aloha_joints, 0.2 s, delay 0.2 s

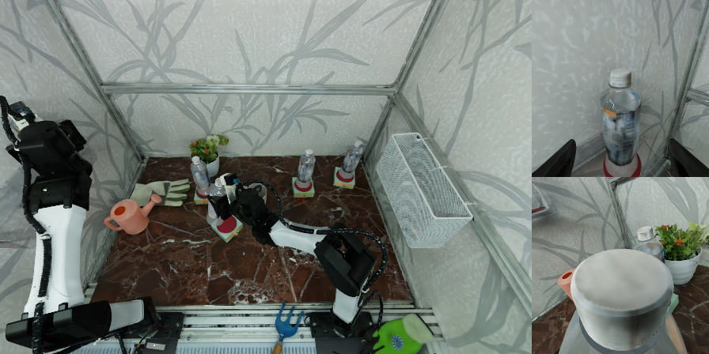R joints 48 103 63 30 -3 15, 355 107 225, 61 77 -17, 72 -64 -27, 52. L joints 15 75 94 -18 -39 0, 335 494 510, 62 79 -1, 79 -62 -1, 84. Camera -114 -55 896, 63 -1 -77, 0 -100 1
[0.259, 1.310, 1.632, -0.312, -0.680, 0.005, 0.88, 0.843, 1.793, 1.105, 0.531, -0.048, 0.270, 0.55]

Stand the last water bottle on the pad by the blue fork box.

[0.259, 1.310, 1.632, -0.312, -0.680, 0.005, 0.89, 0.862, 1.803, 1.047, 0.554, -0.006, -0.011, 0.12]
